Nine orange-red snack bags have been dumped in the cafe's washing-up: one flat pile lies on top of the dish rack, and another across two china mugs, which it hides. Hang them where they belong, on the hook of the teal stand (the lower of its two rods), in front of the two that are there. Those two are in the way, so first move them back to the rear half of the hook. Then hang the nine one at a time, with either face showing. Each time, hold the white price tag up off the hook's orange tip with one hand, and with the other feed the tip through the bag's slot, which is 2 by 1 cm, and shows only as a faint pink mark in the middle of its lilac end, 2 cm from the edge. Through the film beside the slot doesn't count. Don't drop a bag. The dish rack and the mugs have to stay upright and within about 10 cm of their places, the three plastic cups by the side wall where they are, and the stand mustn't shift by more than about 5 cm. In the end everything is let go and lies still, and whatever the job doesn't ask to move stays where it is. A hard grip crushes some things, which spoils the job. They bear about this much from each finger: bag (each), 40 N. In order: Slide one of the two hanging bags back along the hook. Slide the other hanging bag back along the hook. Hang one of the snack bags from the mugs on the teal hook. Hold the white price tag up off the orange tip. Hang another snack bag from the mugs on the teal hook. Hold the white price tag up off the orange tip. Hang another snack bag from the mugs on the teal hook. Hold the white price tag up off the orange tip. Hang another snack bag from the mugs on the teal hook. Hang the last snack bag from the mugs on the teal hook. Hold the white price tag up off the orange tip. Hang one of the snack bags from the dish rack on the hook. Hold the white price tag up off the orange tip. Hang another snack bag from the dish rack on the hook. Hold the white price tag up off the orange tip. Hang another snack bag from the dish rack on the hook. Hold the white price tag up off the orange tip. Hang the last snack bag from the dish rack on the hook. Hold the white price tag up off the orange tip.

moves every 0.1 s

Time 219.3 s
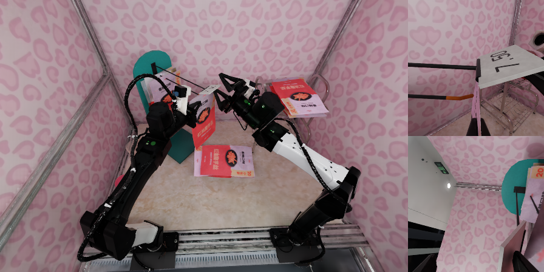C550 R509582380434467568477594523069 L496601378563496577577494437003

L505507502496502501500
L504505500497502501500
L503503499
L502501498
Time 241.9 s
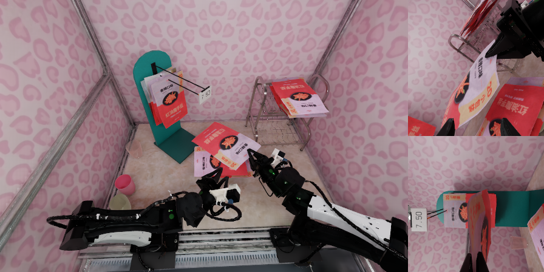C550 R544645352454495589498600505003 L518641323560500580551576461044

R499503500 L503503497
R499503500 L503504497
R500503500 L502504498
R500503501 L502503498
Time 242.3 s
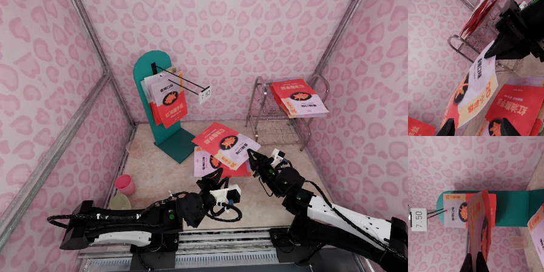C550 R544645352454495589498600505003 L518641323561500580551576461044

R500503501 L501503499
R500503501 L501503499
R500503500 L501502500
R500502500
R500502500
R500502500
R500502500
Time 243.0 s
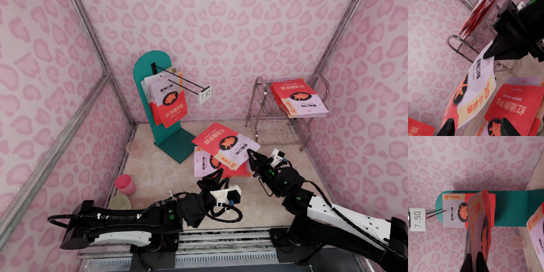C550 R544646352454496589499600504003 L518641323561501579551577460044

hold
hold
hold
hold
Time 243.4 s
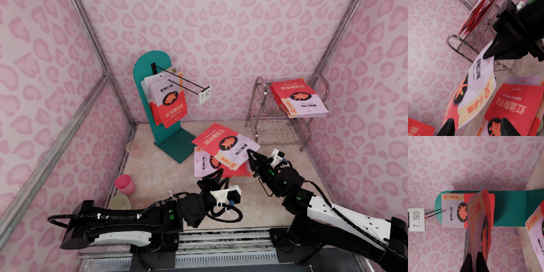C550 R544646352454496589499600504003 L518642323561501579550577460044

hold
L502502506506502506500
L505504513511505511500
L508507518515508516500
L511506519517510518500
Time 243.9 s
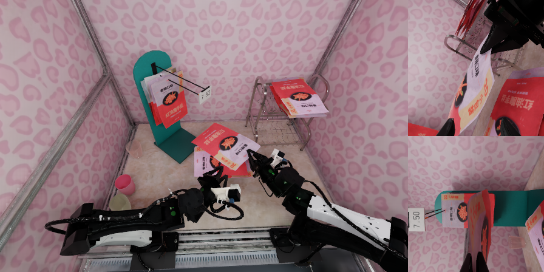C550 R544646352454496589499600504003 L519645328562503578539585466044

L517502517518511517500
L522499517518511516500
L526496518517510514500
L526490517516508510500
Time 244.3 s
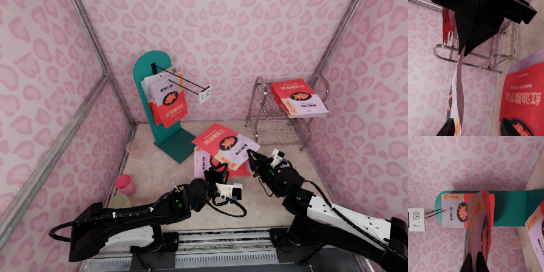C550 R544646352454496589499600504003 L524652335567509574516595474044

L525479515515506505500
L517473509512505499500
L514473509511503498500
L511474509510502497500
